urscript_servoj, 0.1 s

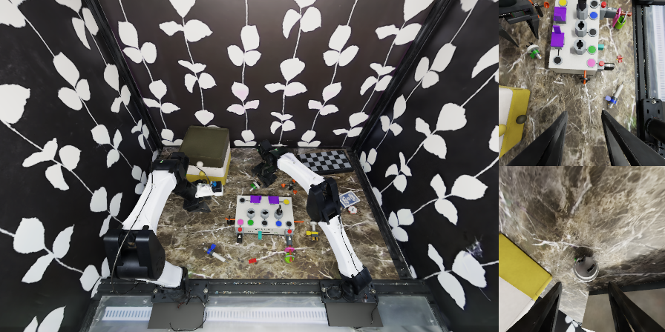R joints 33 144 134 -63 -11 79, 457 10 68, 13 31 -94, -70 -64 -31, 64. L joints -1 86 77 -79 30 86, 260 216 196, 2 -50 -86, -100 -4 0, 50. Camera -118 68 886, 63 -1 -77, 0 -100 1
servoj([0.5688, 2.5175, 2.3389, -1.1074, -0.1969, 1.3715]) # right
rq_move(79) # right
servoj([-0.0254, 1.5030, 1.3511, -1.3854, 0.5176, 1.5009]) # left
rq_move(117) # left

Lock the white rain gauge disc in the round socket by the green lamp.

servoj([0.5785, 2.5573, 2.3421, -1.0638, -0.1725, 1.3792]) # right
rq_move(78) # right
rq_move(114) # left
